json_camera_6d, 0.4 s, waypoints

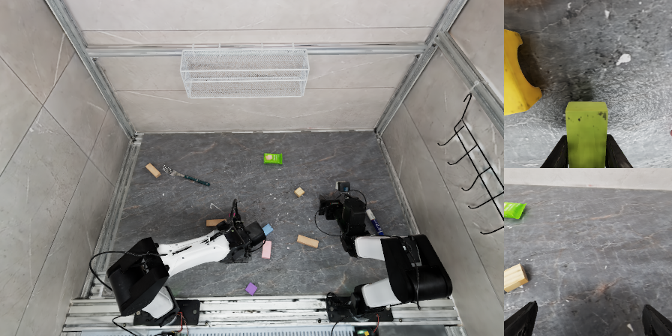R 310 112 1006, -5 -49 87, 100 -6 2, 93. L -54 299 916, -2 41 91, 100 -4 4, 29. Camera 964, 0 -55 -83
{"right": {"position": [0.310, 0.112, 1.006], "rotation": [-0.045, -0.870, -0.492, 0.998, -0.062, 0.019], "gripper": 0.093}, "left": {"position": [-0.054, 0.299, 0.916], "rotation": [-0.056, -0.912, 0.407, 0.998, -0.042, 0.042], "gripper": 0.029}}

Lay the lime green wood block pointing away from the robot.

{"right": {"position": [0.310, 0.112, 1.006], "rotation": [-0.044, -0.870, -0.492, 0.998, -0.062, 0.019], "gripper": 0.093}, "left": {"position": [-0.052, 0.302, 0.915], "rotation": [-0.022, -0.916, 0.401, 1.000, -0.013, 0.025], "gripper": 0.009}}
